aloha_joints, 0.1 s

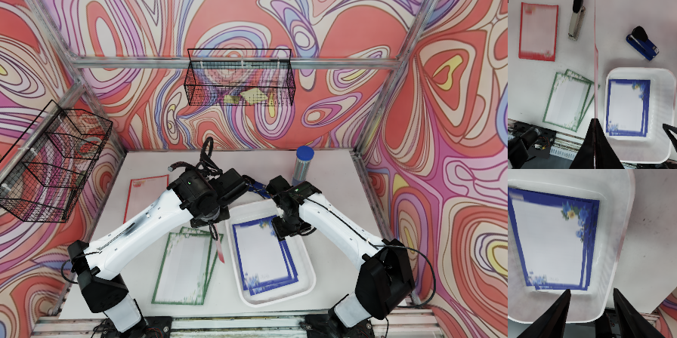R joints 32 90 76 -73 5 12, 249 -164 133, 9 -4 -100, 34 -94 7, 60. L joints -53 100 110 -91 -23 -65, 256 79 246, 39 12 -91, 27 -96 -2, 1. Camera -99 -41 883, 64 -1 -77, -1 -100 0
[-0.923, 1.748, 1.918, -1.581, -0.395, -1.142, 0.01, 0.560, 1.577, 1.322, -1.272, 0.081, 0.208, 0.65]

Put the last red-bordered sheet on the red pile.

[-0.670, 1.708, 1.858, -1.541, -0.350, -0.804, 0.00, 0.723, 1.601, 1.333, -1.220, 0.163, 0.451, 0.73]
